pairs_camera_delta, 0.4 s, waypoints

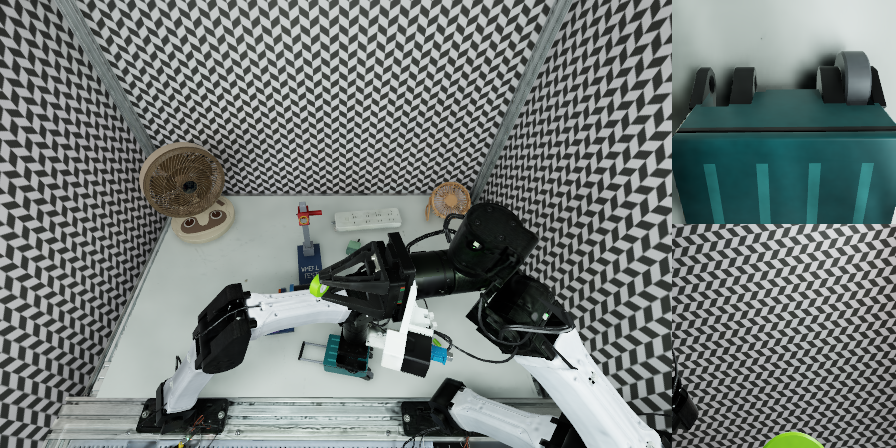R -7 75 376, -99 10 -11, 0 -75 -66, 29. L 49 312 772, 4 72 69, -19 69 -70, 92. Camera 871, -1 -64 -77

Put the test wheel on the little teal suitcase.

R: position x=+43 y=-38 z=+137 rotation rx=-10.0 ry=+24.6 rz=+12.4 grip=-13 | L: position x=+0 y=+0 z=+0 grip=+1
